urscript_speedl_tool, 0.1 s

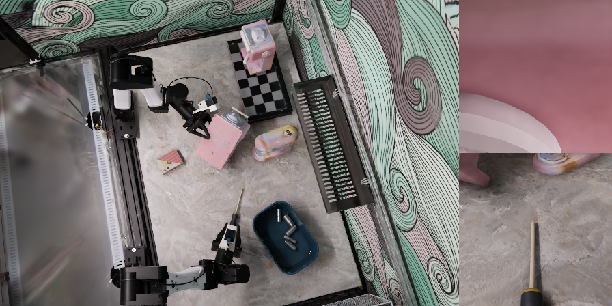R 10 1330 54, 25 39 89, 96 0 -27, 39. L -71 1307 388, 70 13 -70, -37 -77 -51, 46. Camera 1417, 0 97 24, 100 0 0

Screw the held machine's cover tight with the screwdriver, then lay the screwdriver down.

speedl(in_tool([-0.020, 0.015, -0.017, 0.03, 0.08, 0.00]), a=5) # right
rq_move(144) # right
speedl(in_tool([0.000, 0.000, 0.000, 0.00, 0.00, 0.00]), a=5) # left
rq_move(252) # left
